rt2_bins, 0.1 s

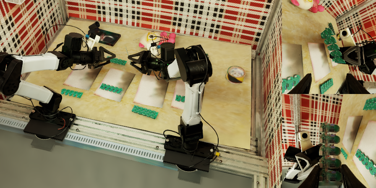R 288 17 167, 12 98 -14, 16 -16 -97, 36. L 257 112 183, 55 -76 -34, -23 -53 81, 58. Camera -705 -290 1068, 66 18 -73, 26 -97 0

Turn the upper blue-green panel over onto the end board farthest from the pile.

0 128 138 126 121 118 136 181 124 133 127 142 125 125 88
